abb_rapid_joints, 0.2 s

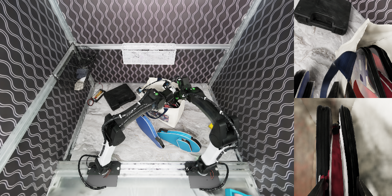R joints 19 100 88 -40 -19 -30, 422 -108 193, 44 49 -75, 80 -59 8, 43. L joints -52 119 123 -84 -44 -99, 355 43 234, 63 34 -70, 68 -68 28, 11. Camera -123 38 883, 62 0 -79, 0 -100 0
T_ROB_R: MoveAbsJ [18.5,100.1,87.8,-40.0,-18.8,-30.3], vmax, fine, tool0;
T_ROB_R: g_MoveTo 43.3;
T_ROB_L: MoveAbsJ [-52.4,119.0,123.0,-83.8,-44.4,-99.0], vmax, fine, tool0;
T_ROB_L: g_MoveTo 11.0;

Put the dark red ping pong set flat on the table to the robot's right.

T_ROB_R: MoveAbsJ [19.1,101.9,86.9,-37.5,-19.0,-30.7], vmax, fine, tool0;
T_ROB_R: g_MoveTo 40.4;
T_ROB_L: g_MoveTo 5.8;
